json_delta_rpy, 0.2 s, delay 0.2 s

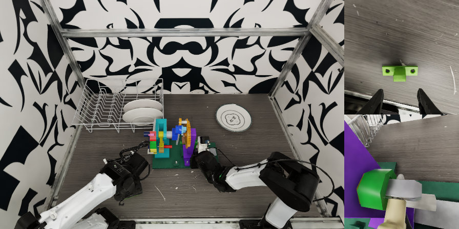R 316 -47 63, 83 26 -49, 18 -96 -22, 0. L 133 231 67, 13 3 -99, 30 -96 1, 46. Camera -125 73 887, 63 -2 -78, -1 -100 1

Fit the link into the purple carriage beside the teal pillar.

{"left": {"position": {"x": 2.3, "y": 0.3, "z": -1.2}, "rotation": {"roll": -0.1, "pitch": 0.1, "yaw": 0.3}, "grip": 0.59}}
